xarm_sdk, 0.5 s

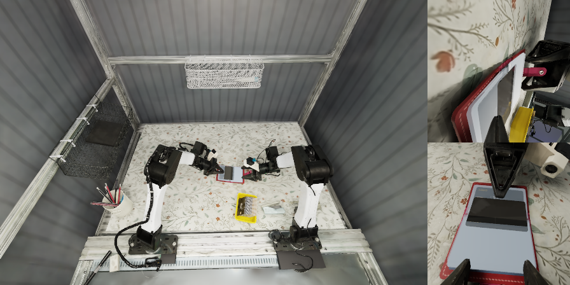R 341 -127 20, 9 88 -47, 100 -8 4, 53. L 354 -5 20, -13 -87 -48, -6 -48 87, 0. Camera -148 42 876, 64 -1 -77, -2 -100 -1
right.set_servo_cartesian([341.4, -127.4, 19.8, 175.6, -61.6, 89.3])
right.set_gripper_position(468)
left.set_servo_cartesian([353.5, -4.6, 19.6, 119.0, 0.6, -8.2])
left.set_gripper_position(0)

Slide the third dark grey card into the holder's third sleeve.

right.set_servo_cartesian([335.5, -129.1, 10.0, 181.5, -59.4, 83.2])
right.set_gripper_position(466)
left.set_servo_cartesian([347.2, -21.8, 17.9, 121.3, 1.2, -7.5])
